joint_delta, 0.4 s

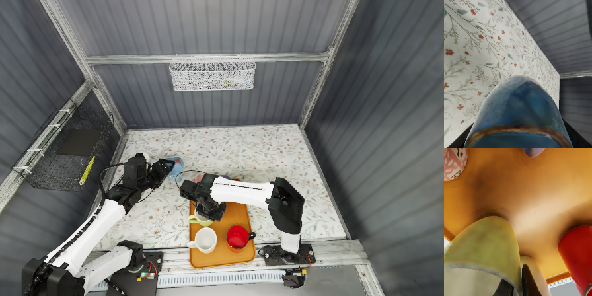R joints 65 105 83 -69 1 92, 138 -4 94, -2 -4 -100, -45 -89 4, 6. L joints -17 58 41 -16 8 -58, 313 182 200, 75 -39 -53, 22 -61 76, 74. Camera -142 -37 874, 64 -2 -77, -4 -100 -1

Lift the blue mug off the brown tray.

R500498487527501500521 L500500500500500500459
